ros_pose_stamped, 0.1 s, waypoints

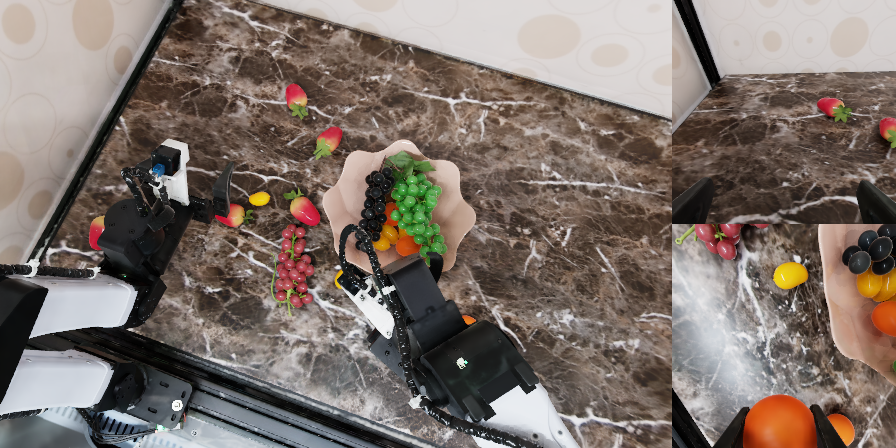R 220 -53 115, 15 21 -97, 93 -37 6, 40. L 363 317 106, 97 7 -23, 6 -100 -7, 94. Camera 156 14 748, 27 9 -96, 33 -94 0
right_pose: {position: {x: 0.2196, y: -0.0535, z: 0.1146}, orientation: {x: -0.820, y: -0.558, z: -0.121, w: 0.046}}
right_gripper: {position: 0.0397}
left_pose: {position: {x: 0.3627, y: 0.3173, z: 0.1064}, orientation: {x: -0.784, y: -0.001, z: -0.619, w: 0.043}}
left_gripper: {position: 0.0938}

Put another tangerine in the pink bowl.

right_pose: {position: {x: 0.2579, y: -0.0459, z: 0.1132}, orientation: {x: -0.798, y: -0.590, z: -0.121, w: 0.019}}
right_gripper: {position: 0.0359}
left_pose: {position: {x: 0.3627, y: 0.3173, z: 0.1066}, orientation: {x: -0.784, y: -0.001, z: -0.620, w: 0.043}}
